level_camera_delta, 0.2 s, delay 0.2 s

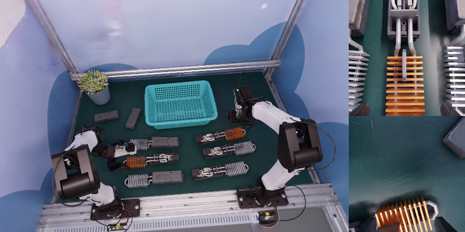R 281 853 556, 1 94 33, 100 0 -3, 66. L -235 877 377, 60 80 5, 6 1 -100, 79. Camera 936, -2 82 57, 100 3 0

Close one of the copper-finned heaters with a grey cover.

R546499548499531500501 L499500501501501500498
